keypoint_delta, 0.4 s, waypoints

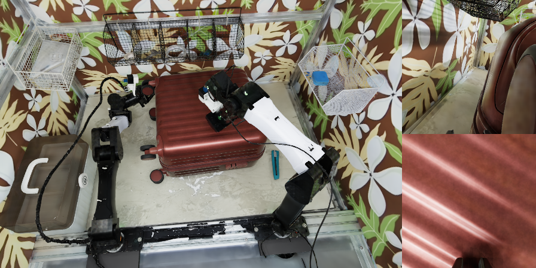R 43 628 442, -23 91 34, 79 -3 62, 11. L -229 746 720, 91 -15 38, 36 -18 -92, 19. Camera 888, -1 85 53, 100 2 0

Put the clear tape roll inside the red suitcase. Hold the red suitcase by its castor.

R564469460483469555489470546 L475525443497537528486524524
